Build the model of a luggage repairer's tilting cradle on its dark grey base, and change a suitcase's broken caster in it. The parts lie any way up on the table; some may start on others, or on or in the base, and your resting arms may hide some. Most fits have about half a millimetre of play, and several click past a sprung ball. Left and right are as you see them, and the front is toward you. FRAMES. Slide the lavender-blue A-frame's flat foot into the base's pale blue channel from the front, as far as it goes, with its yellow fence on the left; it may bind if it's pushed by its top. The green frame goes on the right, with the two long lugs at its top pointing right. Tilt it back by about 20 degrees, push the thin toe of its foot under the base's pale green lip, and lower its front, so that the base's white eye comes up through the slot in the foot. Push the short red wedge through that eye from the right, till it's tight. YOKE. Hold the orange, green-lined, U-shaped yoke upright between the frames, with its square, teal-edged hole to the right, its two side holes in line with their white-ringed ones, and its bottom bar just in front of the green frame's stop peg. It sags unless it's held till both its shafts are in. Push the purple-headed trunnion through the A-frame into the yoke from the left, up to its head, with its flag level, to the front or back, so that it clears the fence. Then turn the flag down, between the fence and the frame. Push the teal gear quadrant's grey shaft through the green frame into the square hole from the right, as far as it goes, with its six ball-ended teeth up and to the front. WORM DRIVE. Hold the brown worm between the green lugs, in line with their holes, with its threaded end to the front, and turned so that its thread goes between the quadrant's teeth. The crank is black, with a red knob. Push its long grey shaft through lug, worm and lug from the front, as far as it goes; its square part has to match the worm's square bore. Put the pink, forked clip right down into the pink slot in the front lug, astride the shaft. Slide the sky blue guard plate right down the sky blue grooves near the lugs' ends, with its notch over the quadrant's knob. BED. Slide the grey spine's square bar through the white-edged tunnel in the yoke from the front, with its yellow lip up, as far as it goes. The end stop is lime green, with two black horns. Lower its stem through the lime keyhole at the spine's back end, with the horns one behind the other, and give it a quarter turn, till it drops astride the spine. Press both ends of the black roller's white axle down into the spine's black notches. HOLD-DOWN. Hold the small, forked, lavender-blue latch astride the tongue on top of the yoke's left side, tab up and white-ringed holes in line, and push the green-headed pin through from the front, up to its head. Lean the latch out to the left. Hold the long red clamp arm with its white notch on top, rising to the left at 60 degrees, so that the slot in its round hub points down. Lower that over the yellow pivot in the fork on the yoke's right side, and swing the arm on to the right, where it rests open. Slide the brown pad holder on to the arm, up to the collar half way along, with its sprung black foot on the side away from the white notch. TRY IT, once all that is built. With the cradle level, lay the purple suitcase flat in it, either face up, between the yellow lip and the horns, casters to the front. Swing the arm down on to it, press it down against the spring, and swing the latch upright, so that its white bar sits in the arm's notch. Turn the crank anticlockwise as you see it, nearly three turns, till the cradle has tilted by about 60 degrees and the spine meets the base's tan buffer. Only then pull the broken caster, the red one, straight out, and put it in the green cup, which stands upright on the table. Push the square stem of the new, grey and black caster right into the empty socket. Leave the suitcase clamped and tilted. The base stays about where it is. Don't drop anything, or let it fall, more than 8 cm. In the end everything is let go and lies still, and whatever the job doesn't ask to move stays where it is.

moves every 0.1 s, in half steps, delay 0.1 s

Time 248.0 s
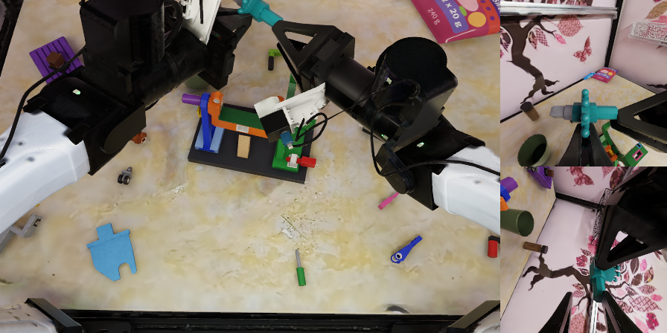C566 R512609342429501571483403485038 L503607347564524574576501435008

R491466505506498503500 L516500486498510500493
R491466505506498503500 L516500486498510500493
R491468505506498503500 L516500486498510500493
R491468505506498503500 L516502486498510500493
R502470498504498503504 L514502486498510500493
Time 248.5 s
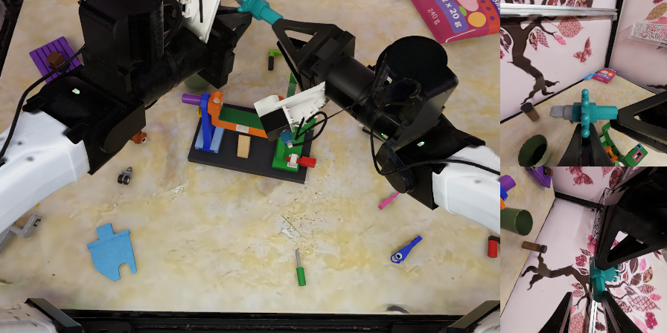C566 R512608342430501571483403484038 L504607348564523574576501435008

R509472491504498503500 L516502486498510500493
R512472486504498503500 L516504486498510500493
R514472486504498503500 L514504486498510500493
R514474486 L513506488498508500493
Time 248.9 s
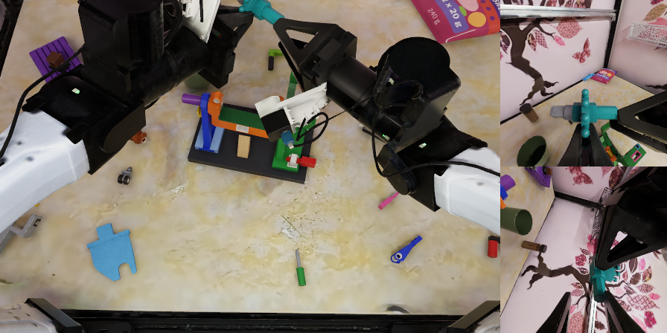C566 R513608341430500571483403484041 L504606347565523573575500433008

R514478486 L507506491
R516480484 L505506493
R518480484 L502506498
R518480484 L498506500
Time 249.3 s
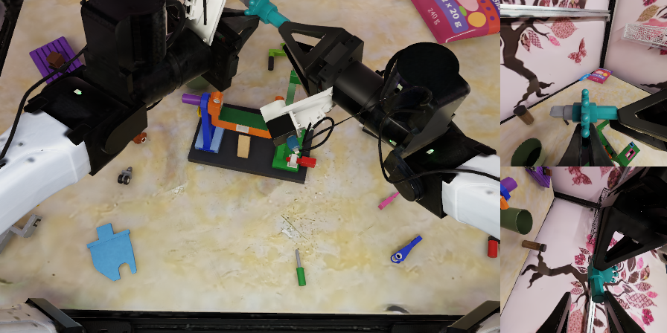C566 R514607339430500571483403483041 L506606345568523570572500431008

R515480488 L493506505
R511480493 L491506507498494502493
R507480495 L487506510500492502493
R508480497 L487506510500492502493
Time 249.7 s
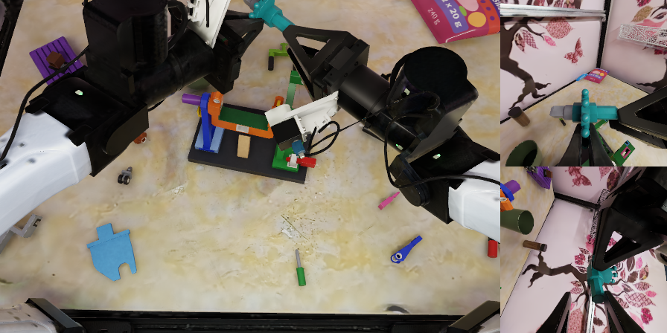C566 R516607338429500571483403483041 L507606344570523568570499429008

R508480497 L487506510500492502493
R508480497 L487506510500492502493
R508482497 L487502512500492502493
R504488498 L488498514502492500493
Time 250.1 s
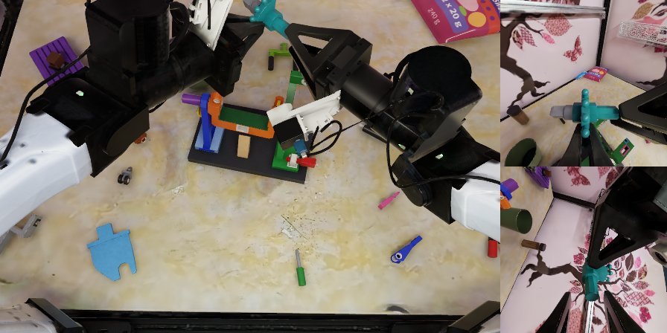C566 R516606338429499571484403482041 L508607344570524568570499428008

R500494500 L487494512504492499493
L491494509504494499493
L493494509504494499493
L495490507
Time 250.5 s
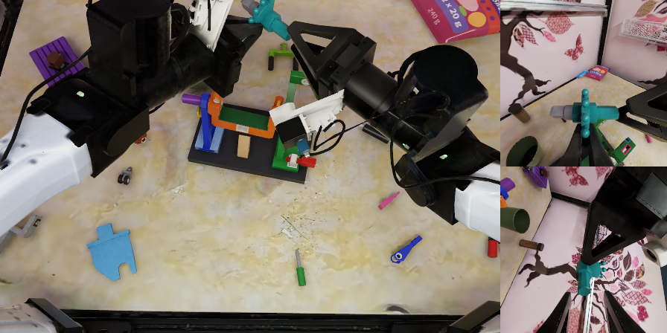C566 R517605337429498570484403482041 L507608344568525568571499430008

L497490504
L498490502
L500492502
L500494500
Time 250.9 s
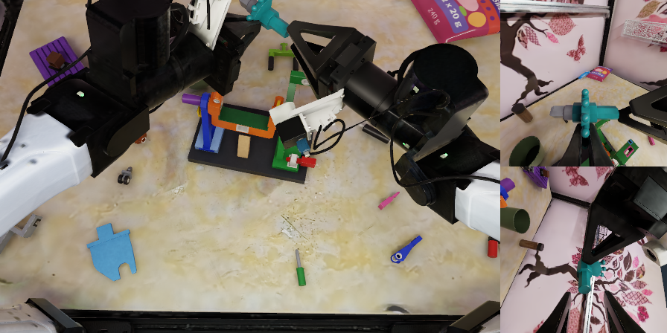C566 R517604337429498570484403482041 L506608345567524570572500431008

L500496500
hold
R494502503
R489502507
R485502510
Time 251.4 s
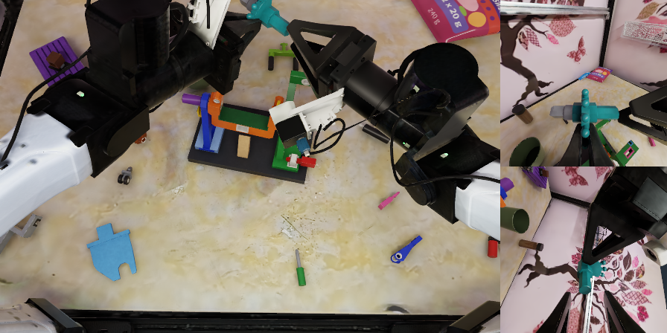C566 R516604338429498570485403481041 L507607345567524570572500431008

R485506512
R485508512
R483508510
R483506510
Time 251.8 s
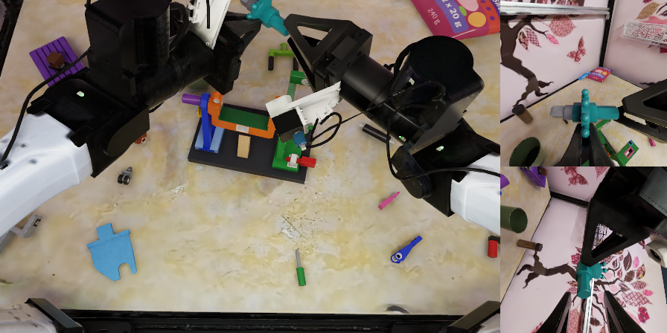C566 R515604339429498570485403482041 L507607345567524570572500431008

R481506510
R483504510
R483504512
R483504510
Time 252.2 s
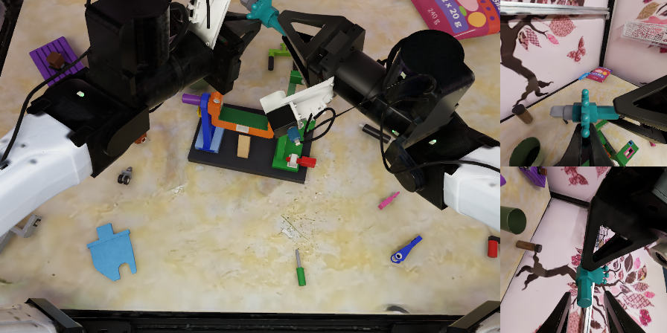C566 R514604341429498570485403482041 L507607345567524570572500431008

R481506510
R485504506
R488504504
R492502503
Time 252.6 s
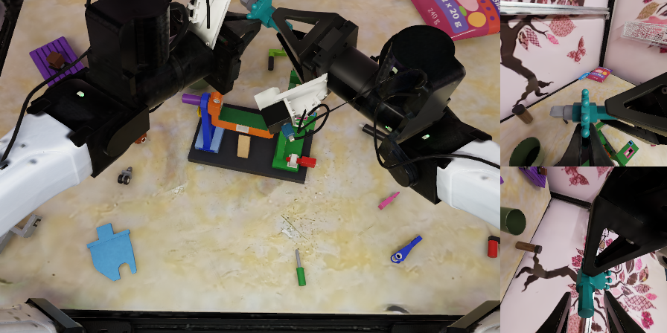C566 R512604342429499570484403482041 L507607345567524570572500431008

R492502501
R492502501
R494502501
R494502501
hold
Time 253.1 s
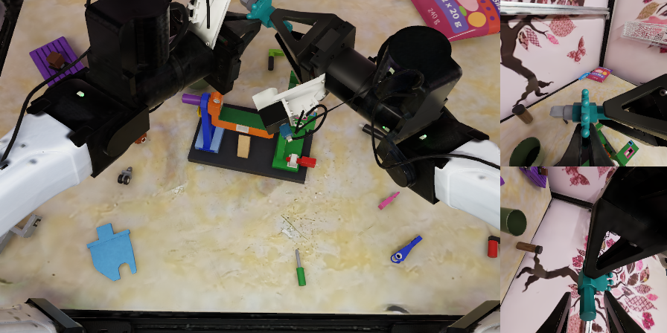C566 R511605343429499570484403483041 L506607345567524570572500431008

hold
hold
hold
R500500500500500500460
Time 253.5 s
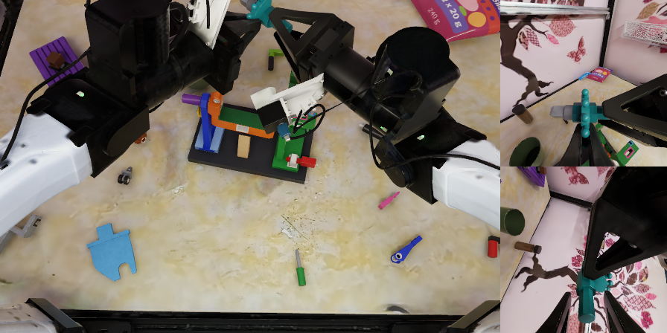C566 R511604343429498570485403482041 L506607345567524570572500431008

R500502500500500500460
R500502500500500500481
R500500498500498500485
R500500498500498500485
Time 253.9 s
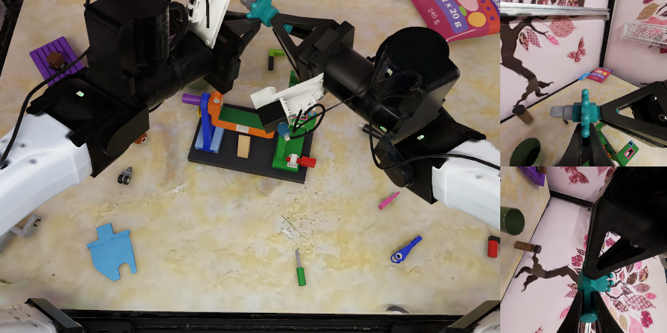C566 R511605343429498571484403482015 L506607345567523570572500431008

R500500498500498500485
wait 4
L500500500498500500514
L500500498498500500511
L500500500498500500509
hold
hold
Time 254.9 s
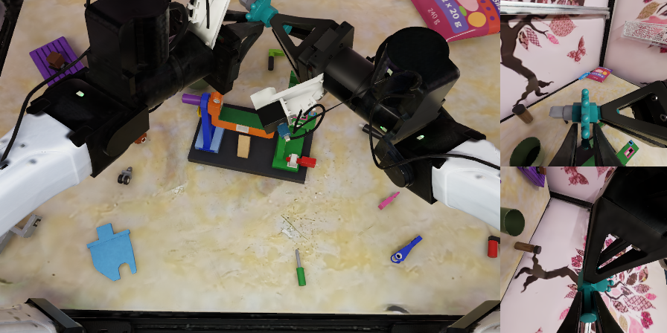C566 R511605343429498570485403482015 L506607345567524570572500431019

hold
L491494489
L481494480500502500500
L474492473
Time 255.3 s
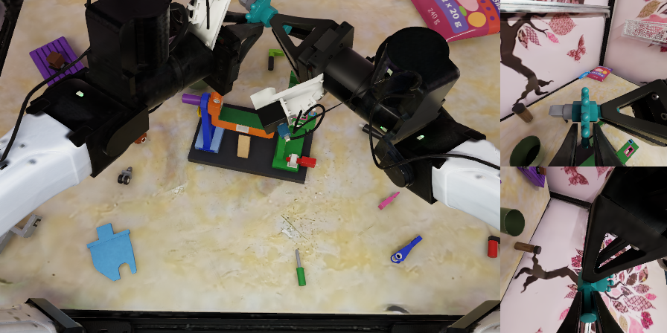C566 R511605343429498570485403482015 L506607344567524570572500431019

L481500476
L487512477
L491522481494504503500
L490524481495504505500
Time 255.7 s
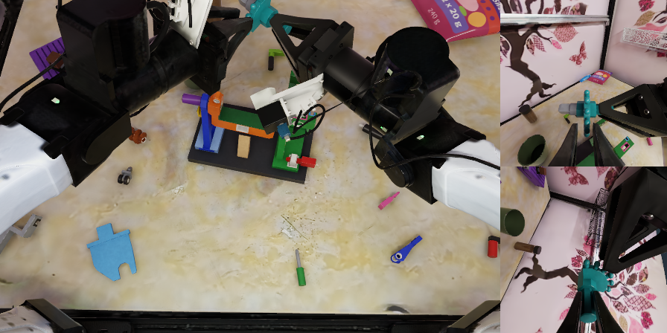C566 R511605343429498570485403482016 L503603342567521571573500431019

L487518479496502502500
L487512479
L488512481
L490516485
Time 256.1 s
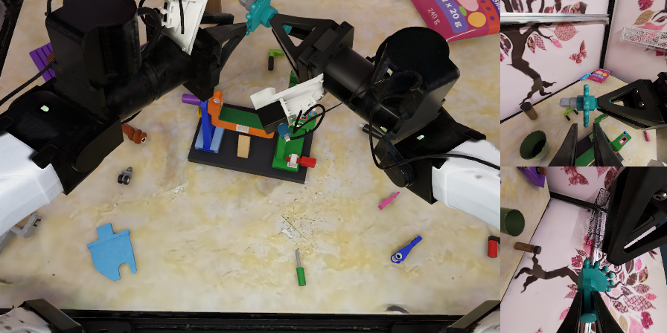C566 R511605343429498570485403482016 L501602340567522571573500432019

L495522491496504502500
L499524492494504503500
L501524494494504503500
L501522494496504502500
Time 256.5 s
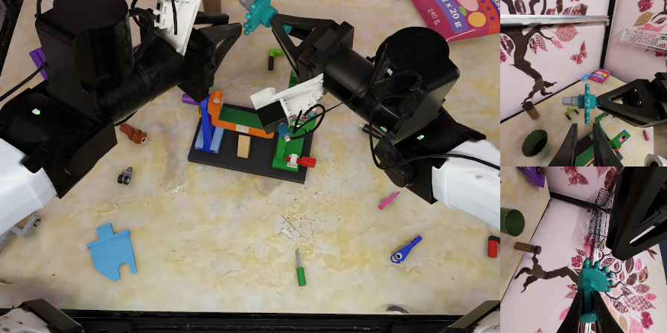C566 R511605343429498570485403482016 L499602339567522571573500432019

L501520494
L501518494
L501508496
hold
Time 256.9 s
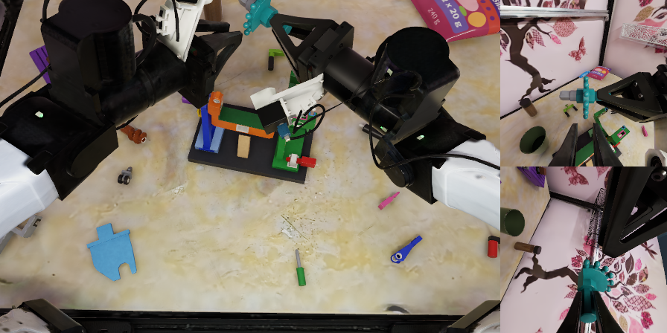C566 R511605343429498570485403482016 L499605338567524570572499431019

L500496498
L500496500
hold
hold
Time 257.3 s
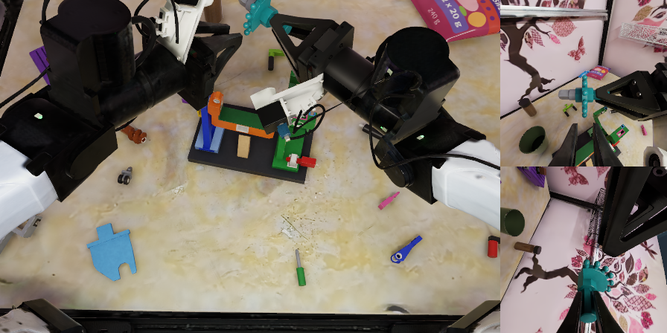C566 R511605343429498570485403482016 L499605338568524570572500430019

hold
R509496493498500498490 L502490498498502502500
R520490485494500497490 L503482492495504505500
R532462464494496497490 L510464481493520511510
R541436444496492499490 L515446474496536513510
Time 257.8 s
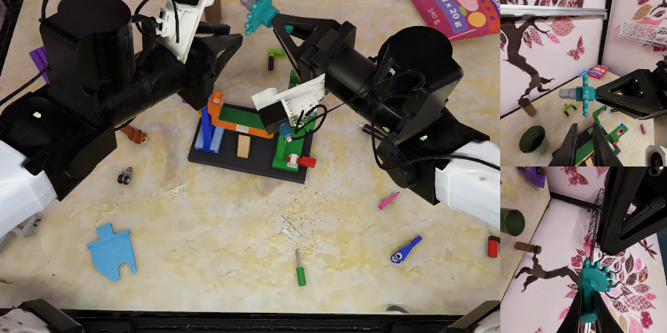C566 R512603342429499570484403482016 L500604337568525569571500429020

R556452446496476502490 L514494466497562521510
R563478456495464505490 L513564460492584531505
R565550488486456504490 L511636460485592538507
R555608501480450503490 L511658456483594539505
